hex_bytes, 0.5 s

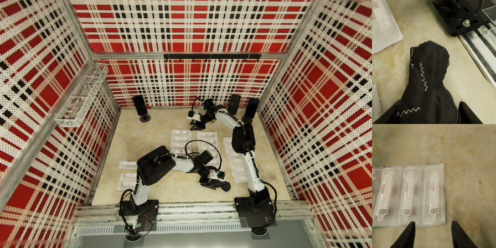R 55 827 634, -74 67 -2, 0 2 100, 46. L 185 888 275, 68 65 -33, -42 -2 -91, 67. Camera 910, 1 78 62, 100 -2 0

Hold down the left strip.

8008008008008008008588157E0827800800800550
